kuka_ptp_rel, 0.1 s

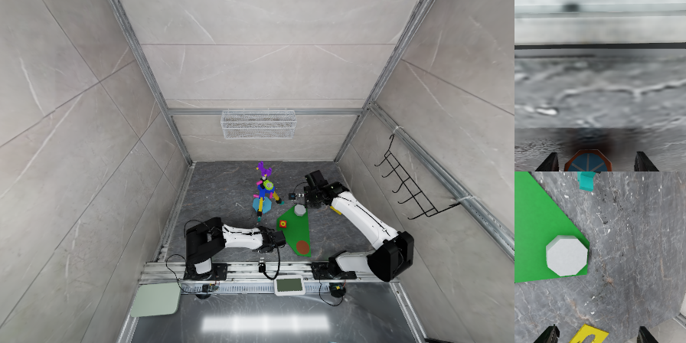R joints 23 78 68 -56 8 -68, 300 -201 191, 42 4 -91, 91 -1 42, 60. L joints -74 99 53 -41 -15 109, 120 36 22, 25 1 -97, 3 100 2, 54. Camera -122 65 910, 65 -1 -76, -1 -100 0

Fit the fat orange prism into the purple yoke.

R: GRIP(60.4)
L: PTP_REL {A1 -0.08, A2 0.01, A3 0.00, A4 -0.05, A5 0.00, A6 -0.07}
L: GRIP(53.4)
